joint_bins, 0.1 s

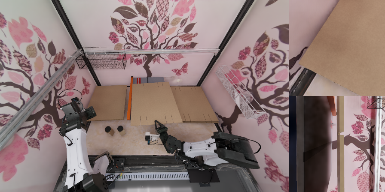R joints 75 87 21 63 52 -89, 218 -18 184, 93 38 -3, 2 3 100, 4. L joints 30 58 57 -40 2 1, 268 455 247, 67 35 -66, 46 -89 0, 75. Camera -58 63 800, 64 0 -77, -2 -100 -1

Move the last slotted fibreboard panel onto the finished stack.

108 109 120 120 106 128 0 128 128 128 128 128 128 209
